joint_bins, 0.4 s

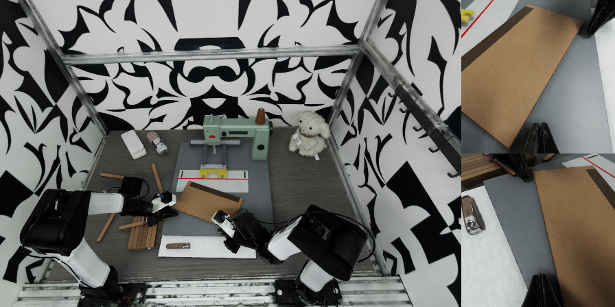R joints 50 90 15 39 -7 -4, 199 -33 32, 42 69 -58, 85 -52 0, 0. L joints -4 99 38 -9 51 66, 271 147 33, 11 -80 -59, -99 -14 1, 0. Camera -132 -77 875, 64 0 -77, -2 -100 -2

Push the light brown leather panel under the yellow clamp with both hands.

128 136 127 137 128 128 0 128 132 127 133 128 128 1
